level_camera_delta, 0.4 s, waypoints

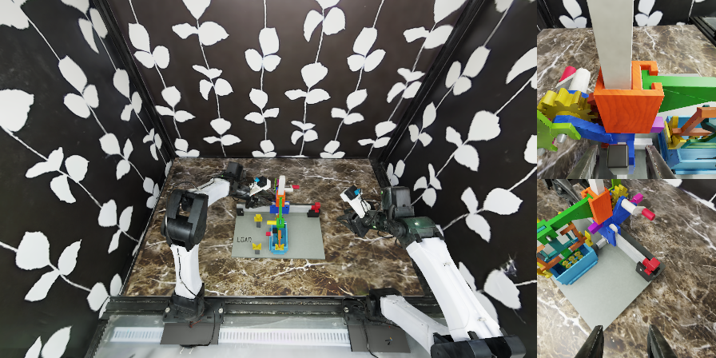R 262 649 371, -52 68 51, 71 2 70, 33. L 8 749 503, 91 41 -3, -3 -1 -100, 37. Camera 883, 1 77 63, 100 -1 0

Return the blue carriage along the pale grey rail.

R500500500500500500501 L501504504500499500501
